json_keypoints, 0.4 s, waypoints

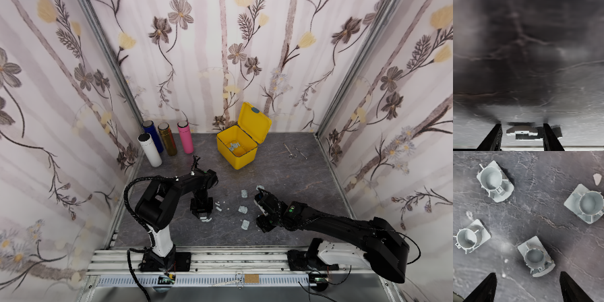R 157 -120 42, 24 23 -94, 54 -84 -7, 65. L 189 164 16, -33 -2 -94, 7 -100 0, 41. Camera -131 62 897, 63 -1 -77, -1 -100 1
{"right": {"points": [128.9, -147.4, 154.8, 134.1, -83.7, 44.7, 180.0, -155.3, 38.5]}, "left": {"points": [228.9, 167.1, 129.0, 190.8, 133.9, 15.9, 186.7, 195.0, 15.9]}}

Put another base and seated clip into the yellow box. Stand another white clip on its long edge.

{"right": {"points": [144.2, -113.9, 161.3, 182.8, -79.4, 44.8, 154.4, -160.7, 43.1]}, "left": {"points": [229.2, 166.8, 129.0, 191.0, 133.6, 15.9, 186.8, 195.0, 16.0]}}
